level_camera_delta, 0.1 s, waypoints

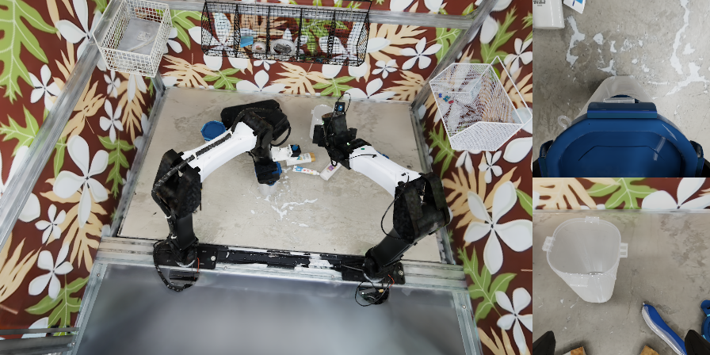R 248 785 601, 16 59 79, 99 -6 -15, 93. L 16 805 452, 16 99 3, 22 -1 -98, 94. Camera 944, 1 88 47, 100 -2 0

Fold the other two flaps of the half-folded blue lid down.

R500500500499500500501 L505503500500500501501
